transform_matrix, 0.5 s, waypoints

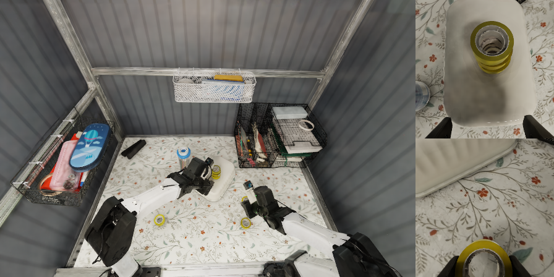R 275 -177 51, 58 25 -78, 42 -91 1, 47. L 353 26 118, 47 -37 -80, -62 -79 0, 71. Camera -53 37 871, 67 -3 -74, -3 -100 2
right matrix: 0.702 0.417 0.578 0.275 0.331 -0.909 0.254 -0.177 0.631 0.013 -0.776 0.051; gripper: 0.047
left matrix: 0.630 -0.615 0.473 0.353 -0.491 -0.788 -0.370 0.026 0.601 0.001 -0.799 0.118; gripper: 0.071

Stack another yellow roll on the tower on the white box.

right matrix: 0.661 0.511 0.550 0.350 0.398 -0.860 0.320 -0.092 0.637 0.007 -0.771 0.131; gripper: 0.002
left matrix: 0.707 -0.383 0.595 0.232 -0.292 -0.924 -0.247 0.184 0.644 0.000 -0.765 0.078; gripper: 0.072
